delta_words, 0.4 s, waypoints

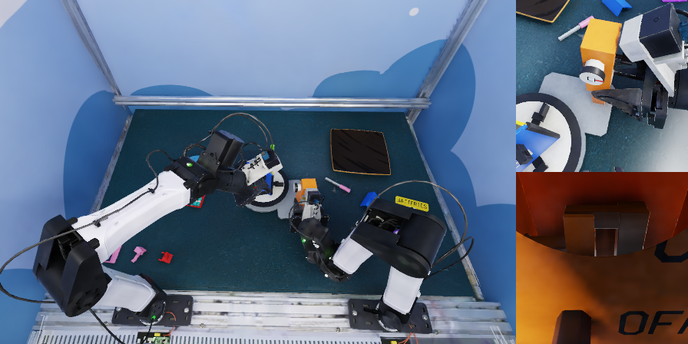R 134 771 420, -8 25 97, 100 6 7, 39. L 17 639 389, 71 67 22, 30 0 -96, 10. Camera 847, 0 82 57, 100 0 0

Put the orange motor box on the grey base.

R left 4 down 2 near 2 ccw 1 tipright 4 close 13 L right 0 tipaway 0 open 1
